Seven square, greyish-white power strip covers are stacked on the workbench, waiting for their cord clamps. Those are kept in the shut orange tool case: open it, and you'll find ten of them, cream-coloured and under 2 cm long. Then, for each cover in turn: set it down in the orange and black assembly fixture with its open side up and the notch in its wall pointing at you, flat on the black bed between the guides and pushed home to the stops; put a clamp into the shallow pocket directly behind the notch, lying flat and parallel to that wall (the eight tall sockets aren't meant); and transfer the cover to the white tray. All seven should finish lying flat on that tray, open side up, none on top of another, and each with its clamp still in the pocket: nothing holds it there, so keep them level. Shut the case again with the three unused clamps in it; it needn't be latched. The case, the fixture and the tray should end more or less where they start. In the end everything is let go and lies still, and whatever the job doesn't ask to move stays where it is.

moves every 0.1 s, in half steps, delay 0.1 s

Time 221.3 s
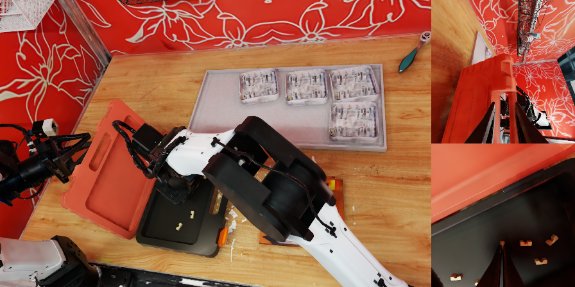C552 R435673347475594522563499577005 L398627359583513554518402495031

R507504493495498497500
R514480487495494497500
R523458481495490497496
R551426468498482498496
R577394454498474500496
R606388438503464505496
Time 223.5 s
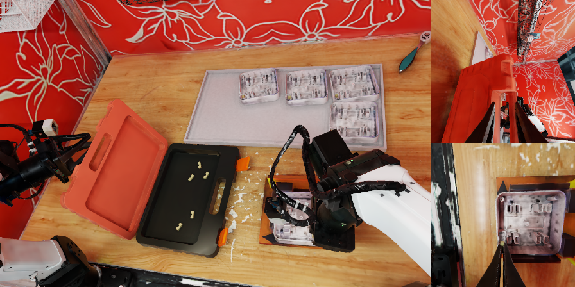C552 R508664309471595505519501598005 L398627359583513554518402495031

R492488500504498507496
R492488500504498507496
R492488500502498508496
R492488500502498508496
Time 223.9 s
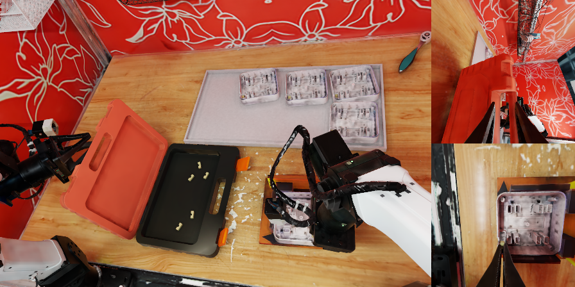C552 R507663309470595505518500598005 L398627359583513554518402495031

R494492499501500506496
R498494498
R500496500
hold
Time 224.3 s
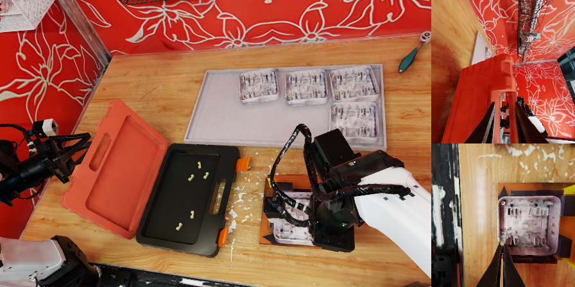C552 R506662309467594506517499598005 L398627359583513554518402495031

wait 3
R502502498
R502504498
R504508497
R504512497
R503514495
R503514495
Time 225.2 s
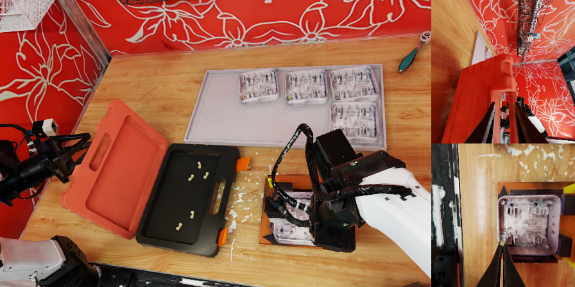C552 R507663308467594506518500598005 L398627359583513554518402495031

R502510498
R500508500
R500508502
R500508502
R500508502
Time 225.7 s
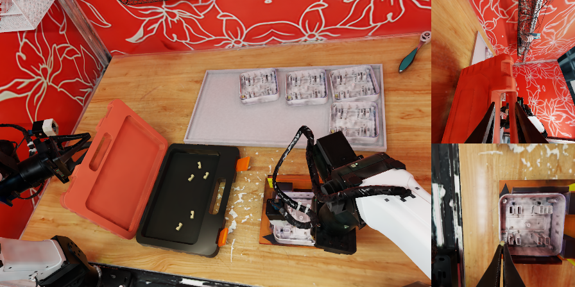C552 R507663308467594506518500598005 L398627359583513554518402495031

R500506500
hold
hold
hold
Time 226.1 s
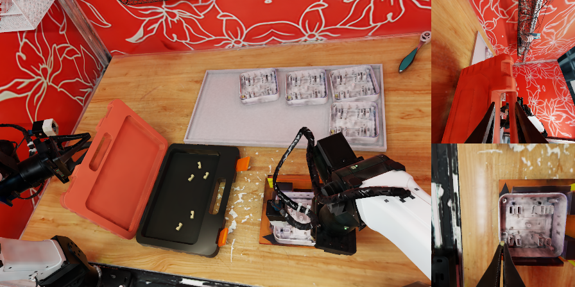C552 R507664308467594506518500598005 L398627359583513554518402495031

hold
hold
R500500500500500500514
R500500500500500500508
R500502498498500500505
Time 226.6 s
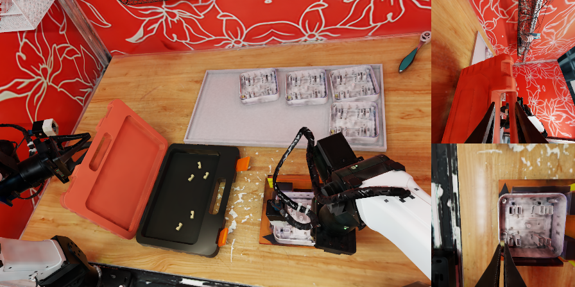C552 R507664308467594506518500598011 L398627359583513554518402495031

R501502496
R502498500500502498500
R501492504
R487492505502504500509
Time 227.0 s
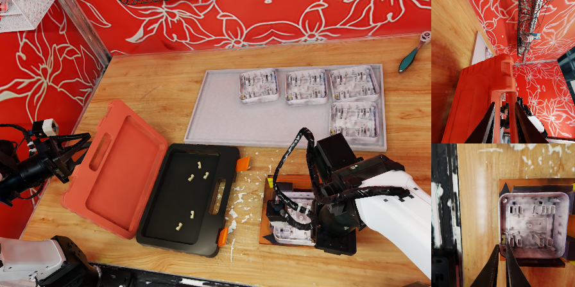C552 R507665308467594506518500598013 L398627359583513554518402495031

R473490505502506500509
R464490503502502500512
R462492503502500500507
R477492509
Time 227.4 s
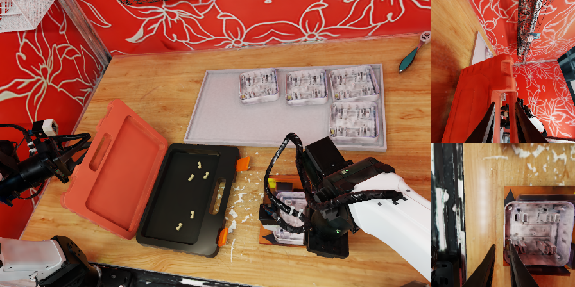C552 R503665306466594504516502599026 L398627359583513554518402495031

R487490515506504499500
R495488517508506498500
R495488517508504498500
R497488517506504499500
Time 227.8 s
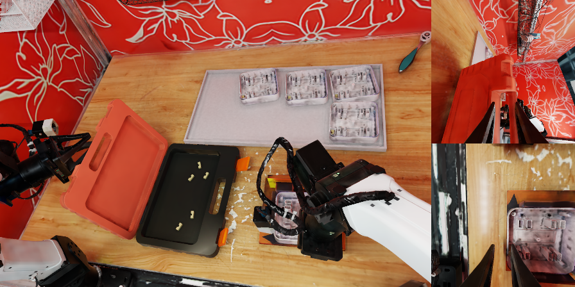C552 R501665306467594503516503599027 L398627359583513554518402495031

R497488517506504499500
R497488515506502499500
R498492509
R501496504
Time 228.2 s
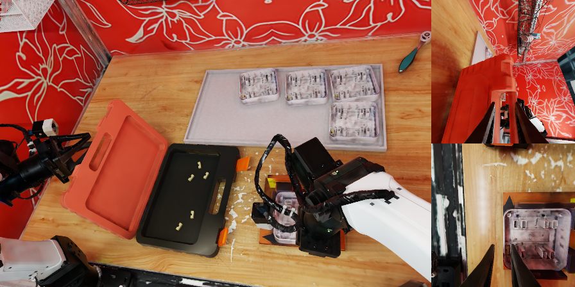C552 R501664307467594505518501598027 L398627359583513554518402495031

hold
hold
R487504505502498502500
R475512509505496503500
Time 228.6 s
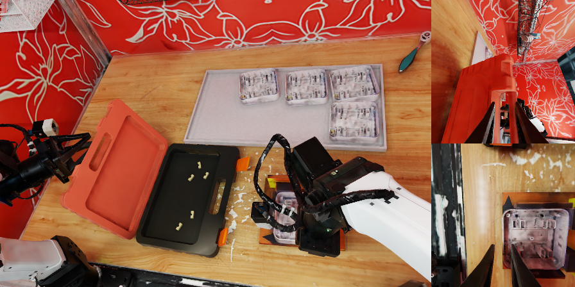C552 R501664307468594506518500598027 L398627359583513554518402495031

R478522504502496502500
R491532498498498500500
R500530492
R504524489
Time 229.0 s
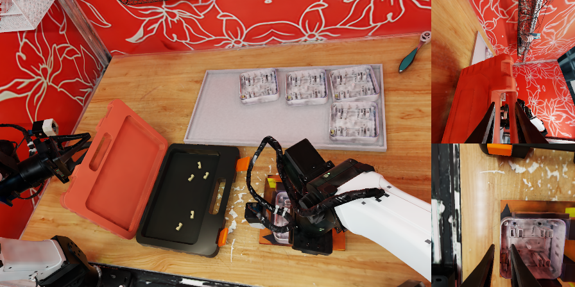C552 R498665309466594507516498599027 L398627359583513554518402495031

R504518489
R504516489
R506516487493500497500
R506516487493500497500
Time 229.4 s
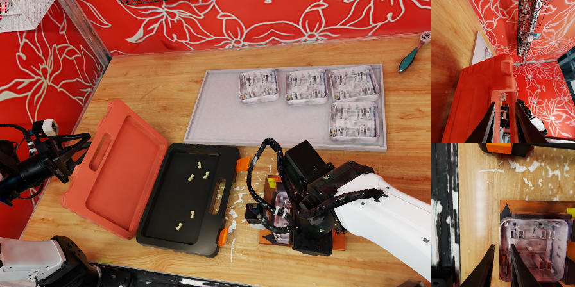C552 R497666309466594508516498599027 L398627359583513554518402495031

R506514489495500497500
R502510491
R501504496
hold
